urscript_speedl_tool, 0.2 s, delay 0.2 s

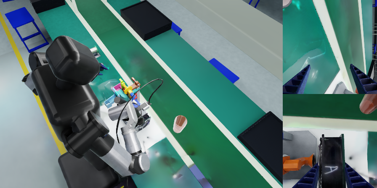R 4 1072 487, 39 87 29, 60 0 -80, 43. L -290 1121 917, 73 62 27, 64 -77 5, 75. Camera 1228, 0 84 53, 100 0 0

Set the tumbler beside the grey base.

speedl(in_tool([-0.031, -0.011, 0.050, 0.02, 0.00, -0.03]), a=5) # right
rq_move(196) # right
speedl(in_tool([0.043, -0.051, 0.016, 0.02, 0.34, 0.39]), a=5) # left
rq_move(69) # left
